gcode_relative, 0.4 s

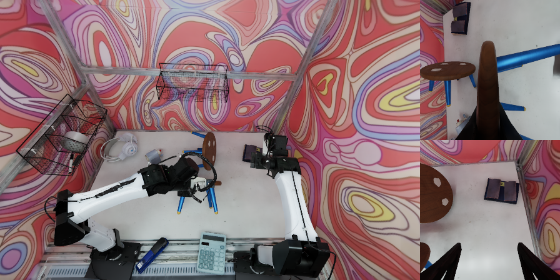R 361 -307 273, 63 0 -77, 0 -100 0, 81. L 235 -19 244, 45 -40 -80, -88 -6 -47, 20. Camera -117 -80 915, 67 2 -74, 7 -100 4

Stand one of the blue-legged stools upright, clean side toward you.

T1 G91 G1 X0.0 Y0.0 Z0.0 A0.0 B0.0 C0.0 S79.6
T2 G91 G1 X1.4 Y-11.8 Z8.1 A-0.5 B-4.3 C-1.1 S0.0
